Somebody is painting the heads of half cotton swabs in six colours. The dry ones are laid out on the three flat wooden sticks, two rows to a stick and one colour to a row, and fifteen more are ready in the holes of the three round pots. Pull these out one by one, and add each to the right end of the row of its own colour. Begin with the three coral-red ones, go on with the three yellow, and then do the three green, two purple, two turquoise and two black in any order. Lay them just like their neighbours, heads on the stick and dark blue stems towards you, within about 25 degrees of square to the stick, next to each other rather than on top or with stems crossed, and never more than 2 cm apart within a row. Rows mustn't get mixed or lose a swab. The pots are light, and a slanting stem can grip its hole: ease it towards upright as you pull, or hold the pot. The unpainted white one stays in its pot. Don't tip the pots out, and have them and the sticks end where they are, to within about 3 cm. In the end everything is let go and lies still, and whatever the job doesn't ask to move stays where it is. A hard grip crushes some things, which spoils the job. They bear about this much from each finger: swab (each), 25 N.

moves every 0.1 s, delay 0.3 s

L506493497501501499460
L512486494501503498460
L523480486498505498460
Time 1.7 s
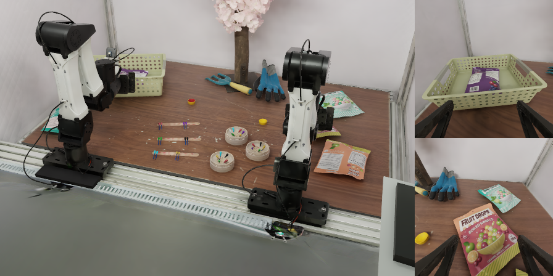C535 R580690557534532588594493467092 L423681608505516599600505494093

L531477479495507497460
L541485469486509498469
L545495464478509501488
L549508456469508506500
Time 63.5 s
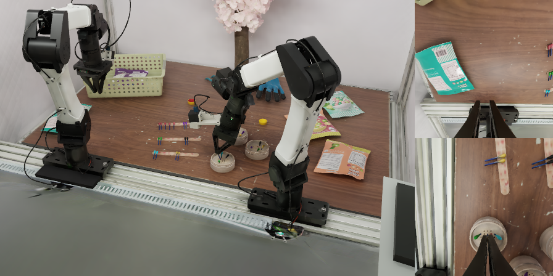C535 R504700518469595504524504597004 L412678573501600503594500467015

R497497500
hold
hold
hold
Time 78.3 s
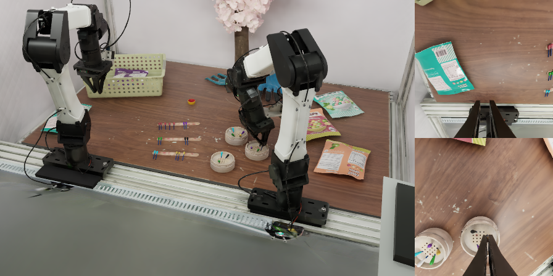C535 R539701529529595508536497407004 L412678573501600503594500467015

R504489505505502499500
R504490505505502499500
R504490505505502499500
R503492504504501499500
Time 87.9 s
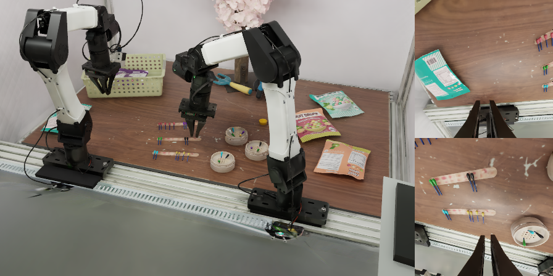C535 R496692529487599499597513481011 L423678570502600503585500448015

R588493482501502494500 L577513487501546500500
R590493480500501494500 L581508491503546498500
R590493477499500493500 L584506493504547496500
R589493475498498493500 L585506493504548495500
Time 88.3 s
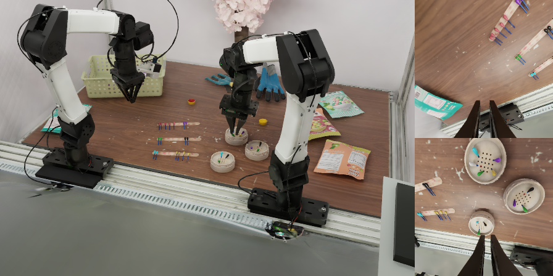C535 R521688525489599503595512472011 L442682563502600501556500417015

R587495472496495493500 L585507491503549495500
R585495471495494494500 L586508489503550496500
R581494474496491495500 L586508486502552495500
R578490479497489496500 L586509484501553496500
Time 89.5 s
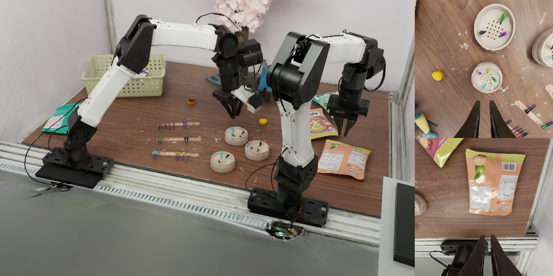C535 R590679508501600504594501465011 L523690551515599499420511441015

R503502501 L495517489496508504500
R503502501 L497511490496505502500
R503502501 L497511490496504502500
R503502501 L500508491496503501500
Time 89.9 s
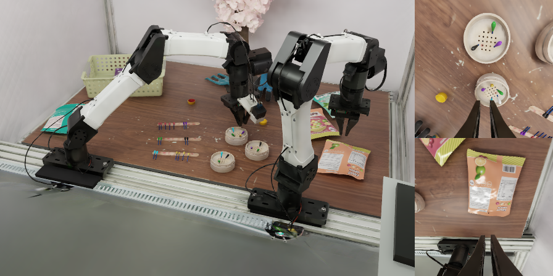C535 R590679508501600504594500467011 L525694550510599496412507454015

R502500501 L501507491497502501500
R502500501 L501506491497502501500
R502499502 L501506492497502501500
L500506493
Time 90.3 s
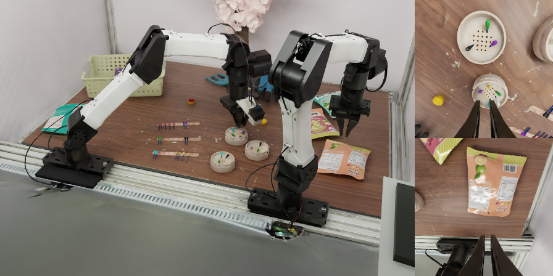C535 R590679508500600503595501468011 L524696549509600495410506456015

L500506496
L499506498
L499504500
hold
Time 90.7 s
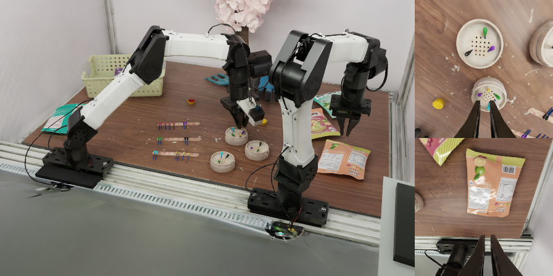C535 R591679508501600503595500468011 L524696547509599493410505457015

hold
hold
hold
L498502501501499501500
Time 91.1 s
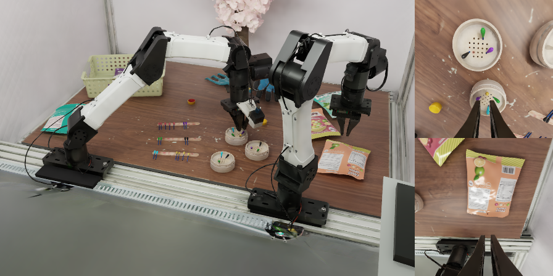C535 R591679508501600503595500468011 L524697547508599492410504457015

L496505501501499503500
L496509501501499504500
L495513501500499504500
L496514501500499504500
L496511501501499503500
L497509501
L498507501500499502500
L499506501
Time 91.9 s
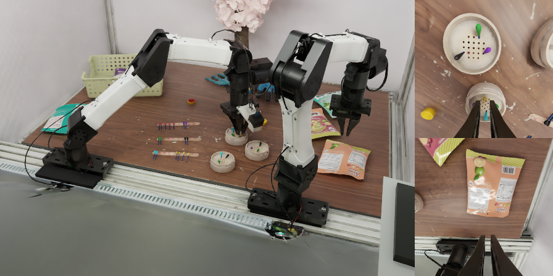C535 R591679508501600503595500468011 L523701547505600491410500457015

L500505501
L500502501
hold
hold
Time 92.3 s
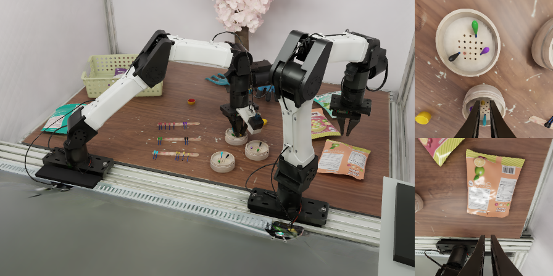C535 R591679508501600503595500468011 L523703546503600491410499457015

hold
hold
hold
hold
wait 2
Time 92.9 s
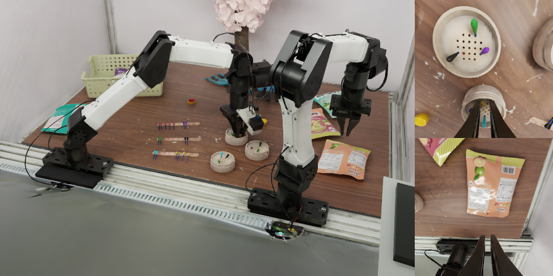C535 R591679508501600503595500468011 L522703546502600491410498457015

L501499501501500500491
L501499501501500500491
hold
hold
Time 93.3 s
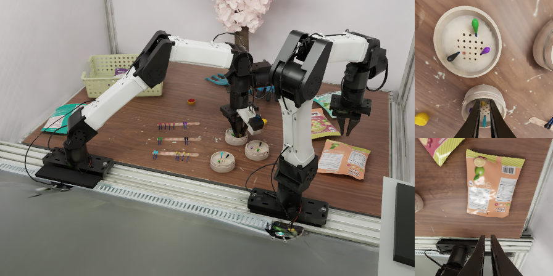C535 R591679508501600503595500468011 L523703547503600491410498457013

L499501499497500500500
L500500498495500500500
L500499498491500498500
L501497499488500497500
L500496498485501496500
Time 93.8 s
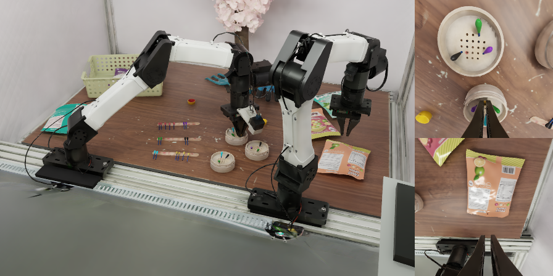C535 R591679508501600503595500468011 L523703547503600492410499457005

L499496501484501496500
L498496500485501496500
L498496498486501497500
L499494496488501497500
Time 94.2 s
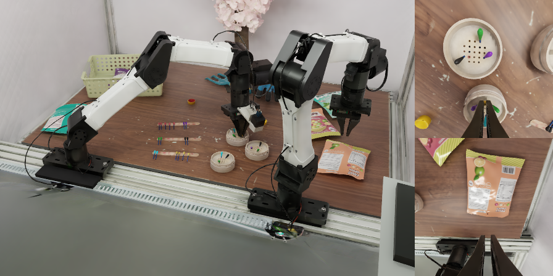C535 R591679508501600503595500468011 L524702546505598483410497456005

L500493495490501498500
L500491494493501498500
L500489494495501499500
L499488494496501499500
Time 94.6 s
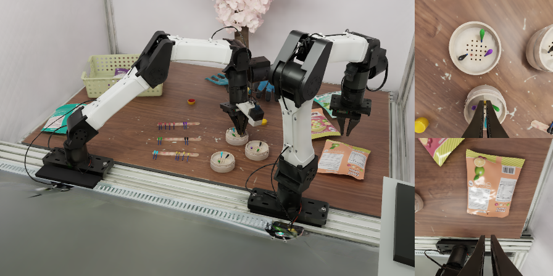C535 R591679508501600503595500468011 L524701547507596474410495456005

L499487494496501499500
L498491495496501500500
L498494496496500500500
L499496496496500499500
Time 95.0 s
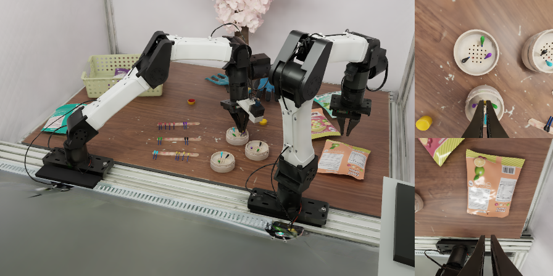C535 R591679508501600503595500468011 L524698546508596472410495457005

L498499496496500500500
L498500496496501500500
L498500496496501500500
L498500497497500500500
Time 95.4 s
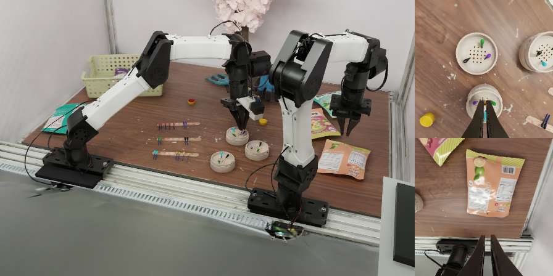C535 R591679508501600503595500468011 L524697546509595471410495457005

L498500499
hold
hold
hold
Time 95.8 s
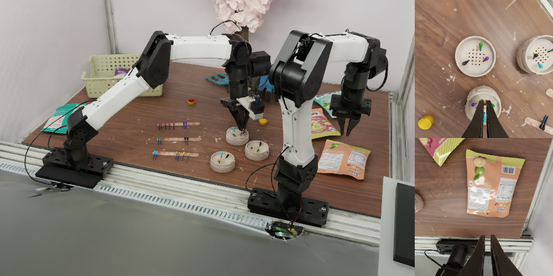C535 R591679508501600503595500468011 L524696545509595469410494457005

hold
hold
hold
L501498500
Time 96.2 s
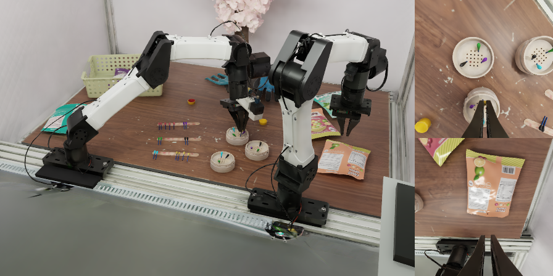C535 R591679508501600503595500468011 L524697544508594468410493457005

L501498501
L502491501
L502483501501500498500
L496473497502495500500
L488468493502489503500
L476472488504472507500
L470475486507457508500
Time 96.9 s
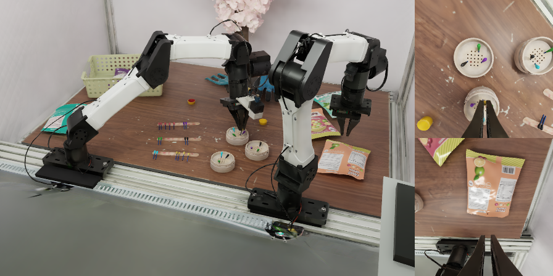C535 R591679508501600503595500468011 L524696544508594468410494457005

L475481486510445508500
L489487492513437505500
L495495497512432506500
L492500500510428508500
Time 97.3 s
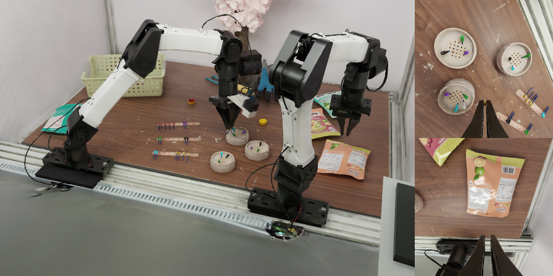C535 R591679508501600503595500468011 L512692540503596471425483436005

L489499500507427509500
L485497499506426508500
L482495496503426508500
L479494494501426508500
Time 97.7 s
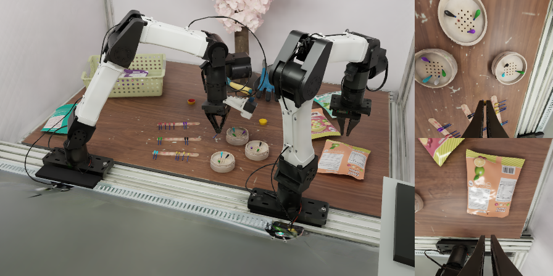C535 R591679508501600503595500468011 L505692534505598482477484404005

L479496493499426507500
L478498492497426506500
L479503490496429505500
L483506489495432505500
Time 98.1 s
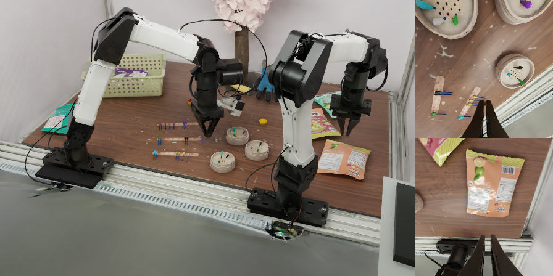C535 R591679508501600503595500468011 L497694531501599486545487412005

L491512492496444505500
L497517495497455505500
L503515499499471503500
L506511501501482502500
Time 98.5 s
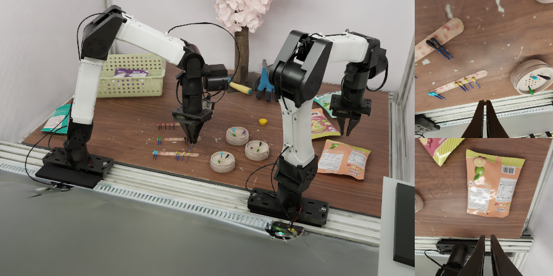C535 R591679508501600503595500468011 L487697527501598481591492458005

L507507503502490501500
L505506503502494501500
L503505503502496502500
L502504503503497501500
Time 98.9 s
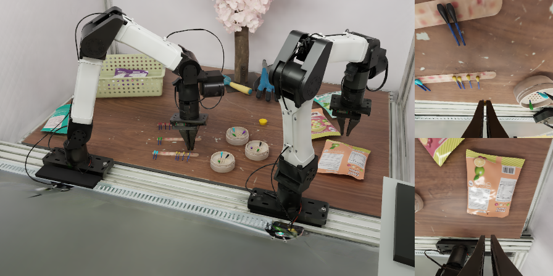C535 R591679508501600503595500468011 L486701526502598479599494486005

L502504504503498501500
L502503503503498501500
L501503503502499501500
L501502502
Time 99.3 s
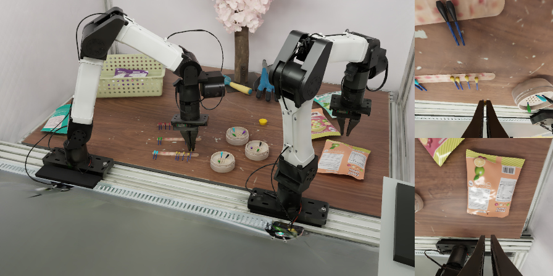C535 R591679508501600503595500468011 L486701526503598478599494489005

L501501503
L502500502
L502499501
hold
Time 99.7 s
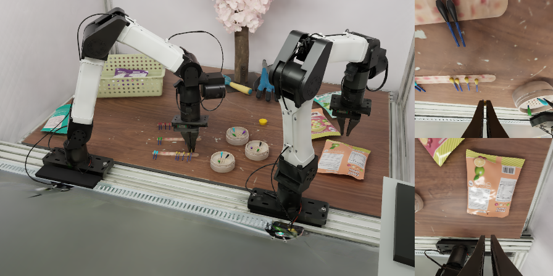C535 R591679508501600503595500468011 L486702526502598479599496490005

hold
L501498501
L501499501
hold
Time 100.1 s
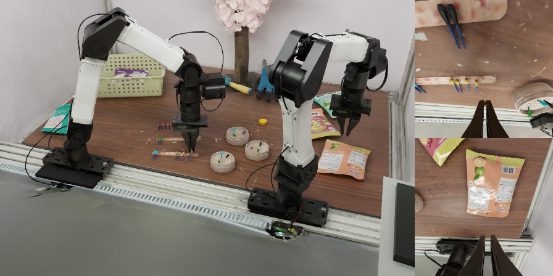C535 R591679508501600503595500468011 L487702526502598480599496490005

hold
L502502503502501500500
L504505505503502499500
L504509507504502500500
L503511509505502501500
L502511510506502501500
L502510511507501501500
L502509510506501501500
L502510509506501501500
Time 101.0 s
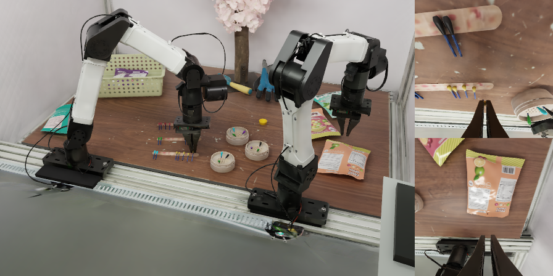C535 R591679508501600503595500468011 L487704528501599483599497489005

L501509507504501501500
L501507505503501500500
L500503503
L499501501
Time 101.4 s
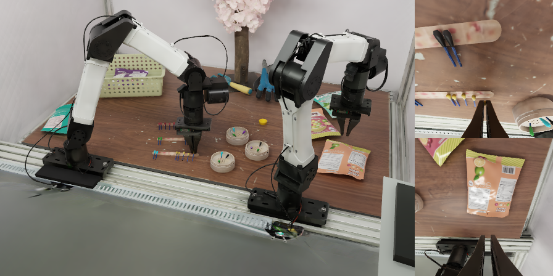C535 R591679508501600503595500468011 L488707530500599487599498489005

L498501500
L498501500
L498501500
L498501500
